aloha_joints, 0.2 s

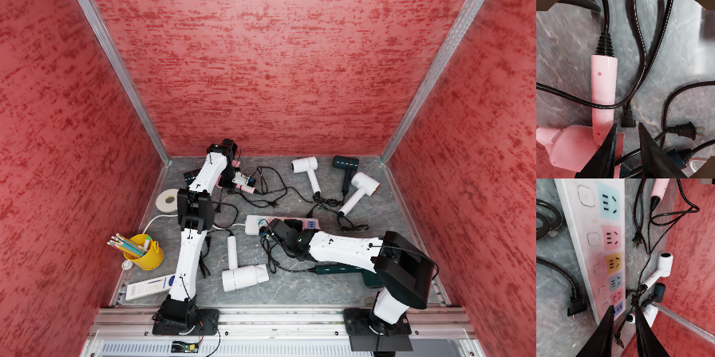R joints 57 100 58 -20 40 -40, 302 -44 95, 74 -5 -67, 66 -4 75, 27. L joints -10 150 144 -78 4 96, 512 198 57, 9 -8 -99, -95 28 -11, 30. Camera -90 44 877, 62 0 -78, 0 -100 0
[-0.174, 2.615, 2.507, -1.357, 0.070, 1.671, 0.31, 0.987, 1.737, 1.009, -0.341, 0.697, -0.694, 0.28]

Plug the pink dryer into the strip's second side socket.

[-0.174, 2.642, 2.437, -1.290, 0.048, 1.644, 0.31, 0.987, 1.737, 1.009, -0.341, 0.697, -0.694, 0.27]
